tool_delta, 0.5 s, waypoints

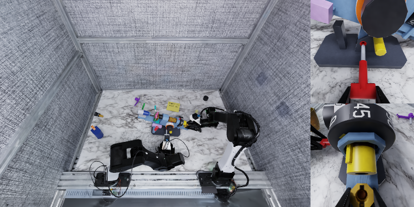R 225 804 455, -92 39 7, 7 0 100, 28. L 73 831 346, 8 41 91, 100 -4 -7, 33. Camera 878, 0 78 63, 100 0 0

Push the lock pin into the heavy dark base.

R489501504500513500486 L499500500500499500485
